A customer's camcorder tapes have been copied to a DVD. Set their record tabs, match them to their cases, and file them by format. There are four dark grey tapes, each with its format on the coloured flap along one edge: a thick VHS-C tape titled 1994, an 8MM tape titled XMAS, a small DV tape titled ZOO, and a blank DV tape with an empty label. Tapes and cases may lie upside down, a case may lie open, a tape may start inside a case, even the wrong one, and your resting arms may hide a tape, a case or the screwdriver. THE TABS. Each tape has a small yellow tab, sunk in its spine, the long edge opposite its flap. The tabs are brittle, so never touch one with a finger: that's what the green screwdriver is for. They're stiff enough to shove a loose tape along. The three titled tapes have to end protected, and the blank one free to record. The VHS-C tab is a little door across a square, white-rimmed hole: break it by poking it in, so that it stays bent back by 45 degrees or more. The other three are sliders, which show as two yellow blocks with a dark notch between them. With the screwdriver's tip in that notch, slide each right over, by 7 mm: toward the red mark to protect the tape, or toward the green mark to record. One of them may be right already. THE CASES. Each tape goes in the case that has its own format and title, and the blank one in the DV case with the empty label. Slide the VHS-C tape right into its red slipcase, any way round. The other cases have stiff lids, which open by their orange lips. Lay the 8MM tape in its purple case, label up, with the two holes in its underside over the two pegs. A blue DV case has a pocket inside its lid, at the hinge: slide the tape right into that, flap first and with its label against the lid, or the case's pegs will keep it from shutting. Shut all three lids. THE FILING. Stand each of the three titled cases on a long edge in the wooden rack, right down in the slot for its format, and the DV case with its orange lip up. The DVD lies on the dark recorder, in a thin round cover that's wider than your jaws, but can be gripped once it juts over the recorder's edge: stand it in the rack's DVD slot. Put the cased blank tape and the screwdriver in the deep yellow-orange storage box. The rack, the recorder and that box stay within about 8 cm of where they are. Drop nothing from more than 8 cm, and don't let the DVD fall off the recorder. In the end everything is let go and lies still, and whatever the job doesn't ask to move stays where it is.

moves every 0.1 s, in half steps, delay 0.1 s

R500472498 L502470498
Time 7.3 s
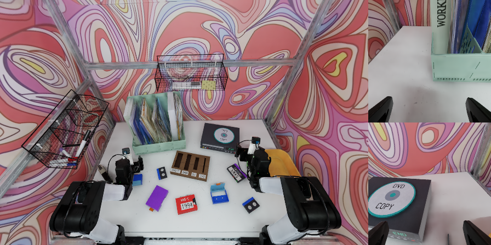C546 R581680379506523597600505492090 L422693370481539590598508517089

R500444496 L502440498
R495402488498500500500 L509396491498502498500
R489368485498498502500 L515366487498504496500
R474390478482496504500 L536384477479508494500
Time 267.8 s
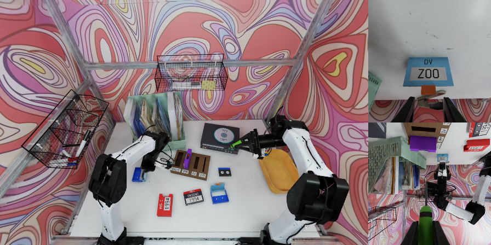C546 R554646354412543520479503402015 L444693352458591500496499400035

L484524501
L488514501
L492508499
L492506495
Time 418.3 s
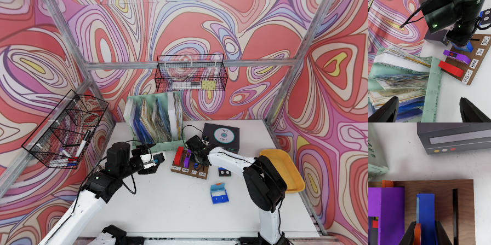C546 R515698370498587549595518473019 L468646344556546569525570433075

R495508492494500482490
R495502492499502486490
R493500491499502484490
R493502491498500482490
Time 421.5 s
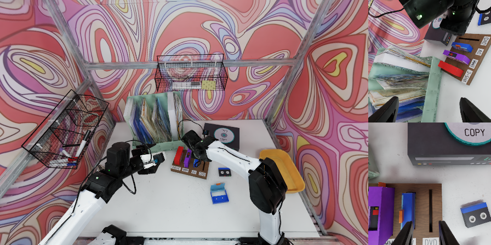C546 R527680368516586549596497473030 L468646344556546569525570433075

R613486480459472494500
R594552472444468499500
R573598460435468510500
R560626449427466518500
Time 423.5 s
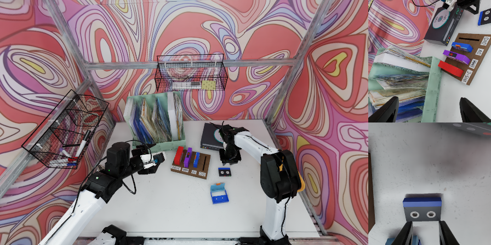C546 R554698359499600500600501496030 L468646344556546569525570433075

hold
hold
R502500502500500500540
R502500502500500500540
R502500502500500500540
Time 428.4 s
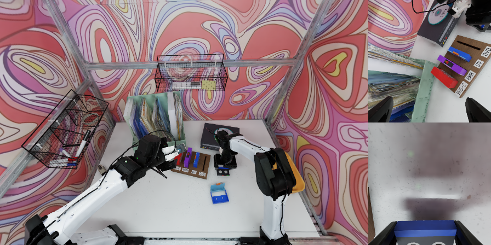C546 R545704357491600498599509491066 L489652352541559569535560428088

R389364470492540551490 L545508528502446500500
R382362482487544555490 L512504519504460500500
R379362494485548560490 L493500515504472500500
R378374531485550562490 L485496513504480500500
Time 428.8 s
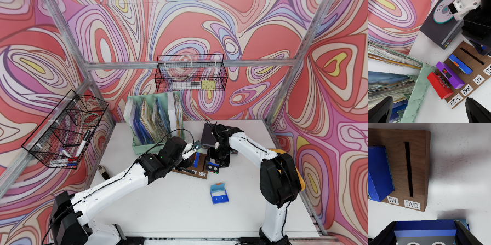C546 R528688355466594498590532472066 L496654354529559575546560435088

R378384557485550562490 L491496509502486502500
R380394577485548562490 L495496506502490502500
R381410587483544560490 L496500504
R398426575483534554490 L498504502
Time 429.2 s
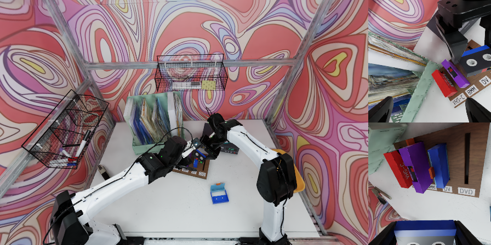C546 R512673364441581503568552449066 L495653356524558578550561439088

R411428564484526548490 L500506500
R441440541493516535490 L504504498
R462452525498508522490 L504500498
R477464512503504514490 L504500498
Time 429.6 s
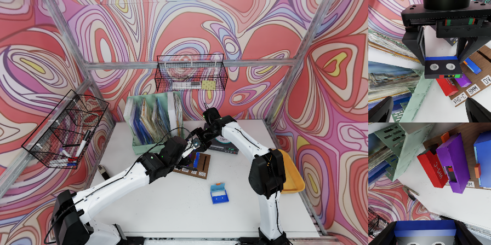C546 R503668371429570504553557437066 L495653356523559578550562439088

R481468510505500510490
R485472511507500507490
R487472509509498507490
R489478509508498505490
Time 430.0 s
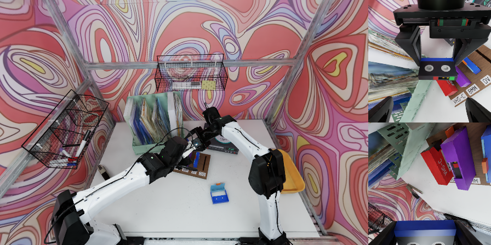C546 R502666372427569505550558436066 L495653356523559578550562439088

R493486507506498503490
R496490504
R498496502
hold
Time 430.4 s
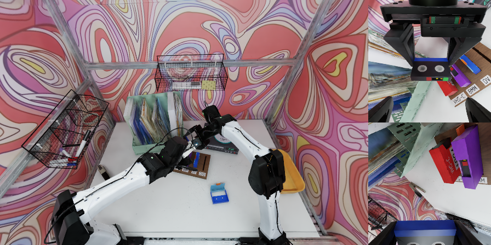C546 R500664372426567506550561438066 L495653356523559578550562439088

hold
hold
L508510519
L513520537502500500500
L518528549
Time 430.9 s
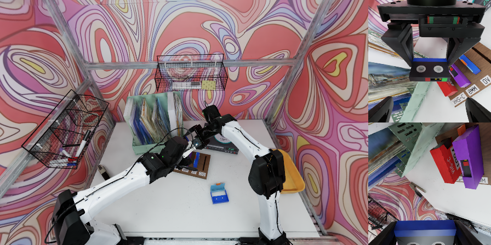C546 R500664372426567506550561438066 L495654357523559578550561439088

L517528555
L512514549
L512504541506500495500
L508494527506500495500
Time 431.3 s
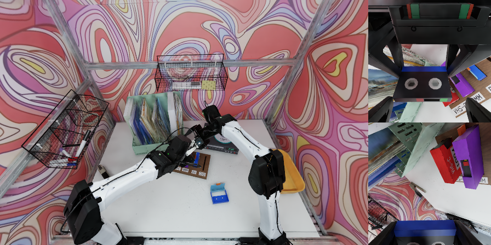C546 R500664372426567506550561438066 L498661364522560577549561438088

L506490518
L501490512
L499492510
L499494510
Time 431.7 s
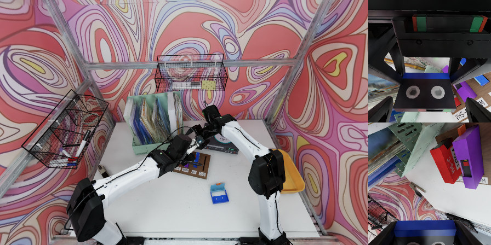C546 R500664372426567506550561438066 L499661365522559578550561439088

L499494508
L498496504
hold
hold
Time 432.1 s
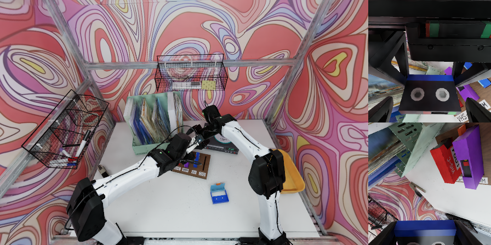C546 R500664372426567506550561438066 L499660366523558578550562440088

hold
L498502500500500500460
L500502500500500500460
L500502500500500500460
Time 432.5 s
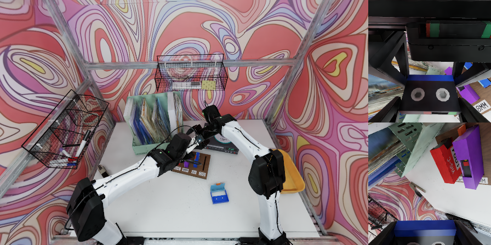C546 R500664372426567506550561438066 L499660366523558578550562440067

L500502500500500500460
L500502500500500500460
L498502500500500500460
hold
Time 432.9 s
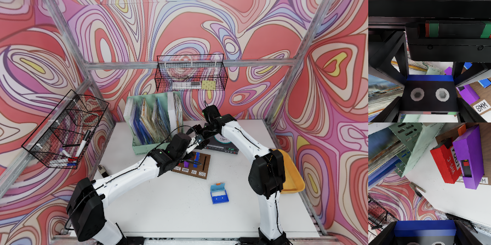C546 R500664372426567506550561438066 L499660366523558578550562440065

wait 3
R502502500498500500522
R502502500498500500522
R500502500498500500519
hold
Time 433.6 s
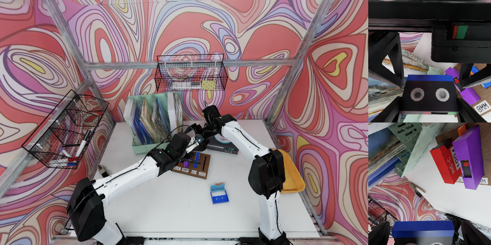C546 R500665373426567506550561438086 L499660366523557579551562440065

L502504496
L502502496
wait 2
R516486501
R530474501500502500500
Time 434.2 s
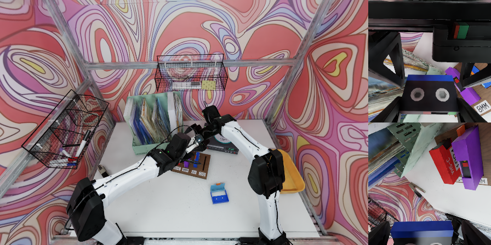C546 R500665372426567506550560438086 L498660366523558578551562440065

R548456500 L520518476491514515490
R560438501 L538536457485526529490
R574432502508506501500 L559560423474544550490
R582432497510510499500 L570572402469558563490
